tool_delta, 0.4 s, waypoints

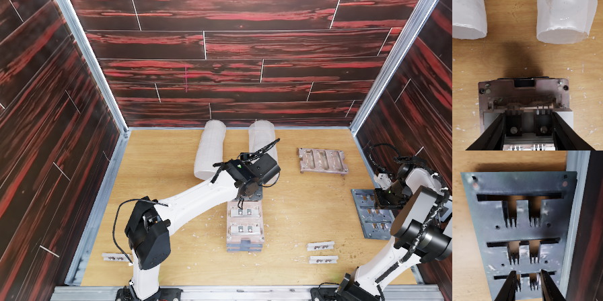R 567 824 400, 7 99 8, 100 -6 -4, 24. L 61 719 406, 5 90 42, 100 -5 -2, 44. Camera 890, 0 78 63, 100 1 0

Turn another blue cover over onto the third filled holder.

R502498497502500499499 L508502492498503499456
